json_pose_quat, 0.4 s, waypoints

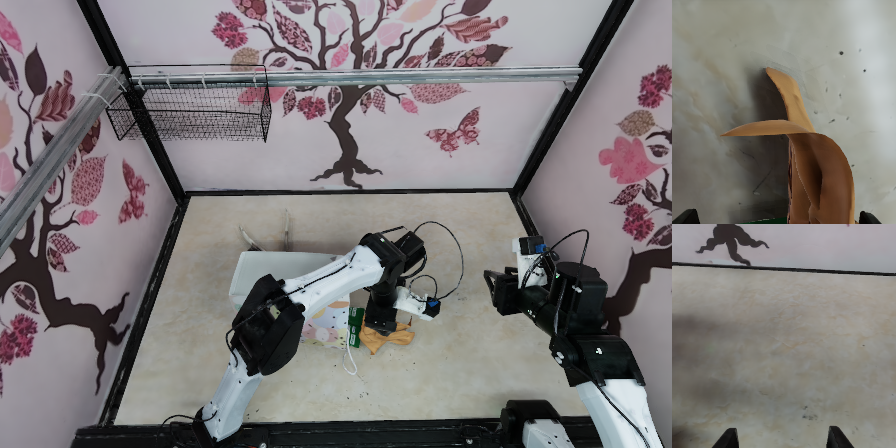R 256 -277 256, 86 18 -48, 17 -98 -7, 46. L 244 -65 103, -7 -18 -98, -94 33 1, 79. Camera -129 63 884, 64 -1 -76, -2 -100 0
{"right": {"position": [0.256, -0.277, 0.256], "rotation": [0.075, -0.858, -0.054, -0.506], "gripper": 0.046}, "left": {"position": [0.244, -0.065, 0.103], "rotation": [0.080, 0.577, -0.811, 0.052], "gripper": 0.079}}

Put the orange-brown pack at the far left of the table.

{"right": {"rotation": [0.075, -0.858, -0.055, -0.506], "gripper": 0.045}, "left": {"position": [0.244, -0.067, 0.110], "rotation": [0.085, 0.578, -0.810, 0.053], "gripper": 0.073}}
